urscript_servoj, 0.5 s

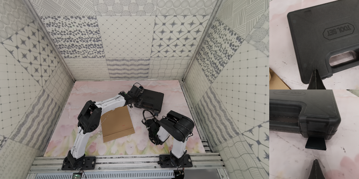R joints 40 103 13 50 45 30, 292 -214 14, 85 -21 -48, -22 -98 3, 0. L joints -44 127 101 -27 -6 -6, 419 -82 96, 49 -35 -80, -59 -81 -1, 0. Camera -110 -42 874, 64 -1 -77, -2 -100 0
servoj([0.7051, 1.8060, 0.2275, 0.8697, 0.7891, 0.5198]) # right
rq_move(255) # right
servoj([-0.7729, 2.2203, 1.7676, -0.4675, -0.1113, -0.1022]) # left
rq_move(255) # left

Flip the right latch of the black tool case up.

servoj([0.7046, 1.7956, 0.2304, 0.8847, 0.8083, 0.5245]) # right
servoj([-0.7707, 2.2274, 1.7717, -0.4713, -0.1044, -0.0982]) # left
